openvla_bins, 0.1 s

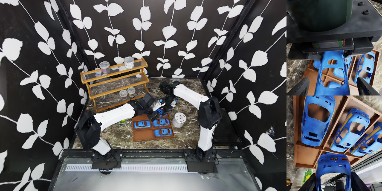R 132 121 855, -30 74 60, 50 66 -57, 50. L 86 117 808, 55 25 80, 44 73 -53, 74. Camera 873, 1 -61 -79

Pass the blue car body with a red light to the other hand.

128 128 128 128 128 128 24 126 128 128 122 126 130 201
